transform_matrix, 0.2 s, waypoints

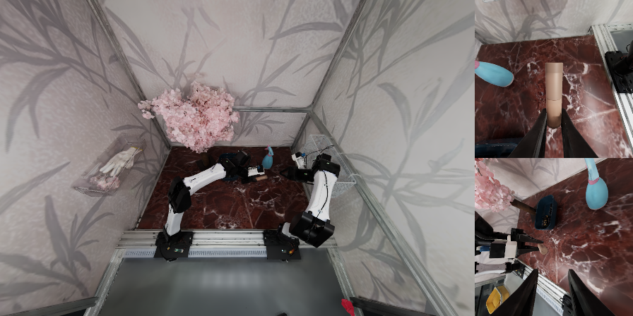R 259 -305 294, 47 59 -65, 16 -78 -60, 46. L 283 -159 200, 2 -73 -69, -100 4 -7, 19. Camera -131 -36 899, 64 -2 -77, -1 -100 2
right matrix: 0.869 0.159 0.468 0.259 -0.176 -0.785 0.594 -0.305 0.462 -0.599 -0.654 0.294; gripper: 0.046
left matrix: -0.080 -0.997 0.022 0.283 -0.687 0.040 -0.726 -0.159 0.722 -0.073 -0.688 0.200; gripper: 0.019

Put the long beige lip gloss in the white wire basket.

right matrix: 0.888 0.138 0.439 0.256 -0.233 -0.687 0.689 -0.279 0.396 -0.714 -0.577 0.289
left matrix: -0.122 -0.993 -0.011 0.276 -0.587 0.081 -0.806 -0.188 0.800 -0.092 -0.592 0.233; gripper: 0.006
